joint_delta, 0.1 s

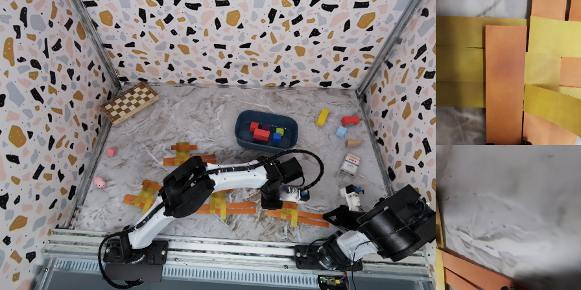R joints -58 82 24 -53 -35 -50, 131 -330 15, 33 55 -76, -12 -78 -62, 0. L joints -67 131 102 -47 8 27, 175 -153 20, -4 -26 -97, -100 9 2, 16. Camera -143 18 893, 54 3 -84, 3 -100 -2

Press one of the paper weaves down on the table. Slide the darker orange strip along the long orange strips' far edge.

R503505491526513490500 L499499501518503504496
